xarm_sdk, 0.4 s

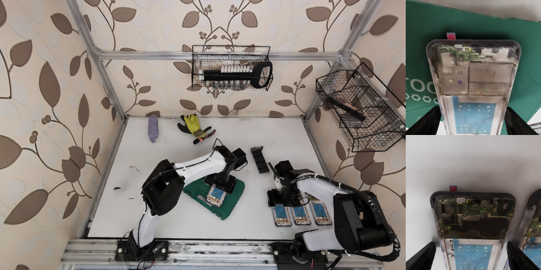R 190 -272 16, -3 -1 -100, 1 -100 1, 82. L 237 -2 79, 0 2 -100, -43 -90 -2, 73. Camera -135 62 899, 63 1 -77, 1 -100 -1
right.set_servo_cartesian([189.5, -272.0, 15.5, 179.7, 1.6, 0.8])
right.set_gripper_position(722)
left.set_servo_cartesian([237.3, -1.9, 79.2, -178.8, 0.7, -25.6])
left.set_gripper_position(639)

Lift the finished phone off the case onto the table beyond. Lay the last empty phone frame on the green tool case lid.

right.set_servo_cartesian([216.4, -266.7, 61.7, 180.2, -5.6, 1.6])
right.set_gripper_position(713)
left.set_servo_cartesian([236.4, -8.0, 67.3, -179.9, 0.5, -26.6])
left.set_gripper_position(736)
